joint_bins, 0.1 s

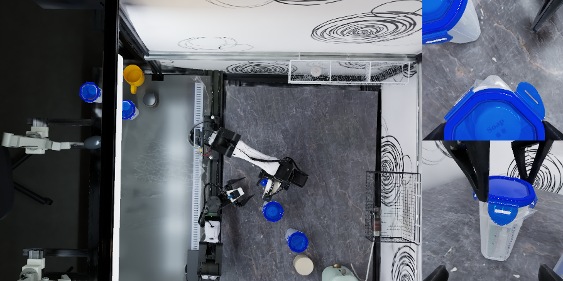R joints 88 111 38 58 58 8, 161 91 116, 87 47 -13, 48 -87 7, 81. L joints -25 96 83 -74 16 89, 265 128 159, -8 -28 -96, -91 41 -4, 85. Camera 23 256 2016, -1 2 -100, 100 2 -1

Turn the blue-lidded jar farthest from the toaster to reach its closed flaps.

128 128 128 128 128 128 216 128 128 128 127 129 129 221
